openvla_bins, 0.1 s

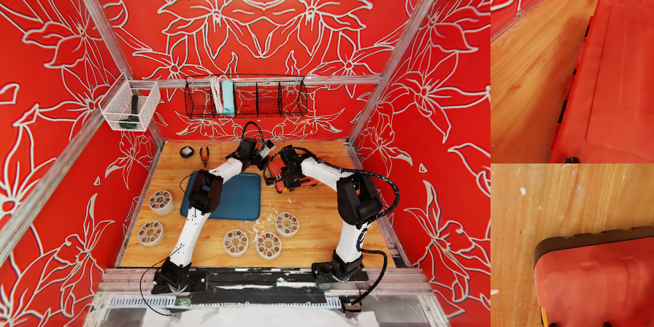R 198 92 952, -4 39 92, -22 -90 37, 29. L 133 -21 1042, 78 -1 62, 46 68 -57, 2. Camera 865, -2 -64 -77

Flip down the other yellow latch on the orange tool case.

126 120 123 123 128 128 80 128 128 128 128 128 128 4
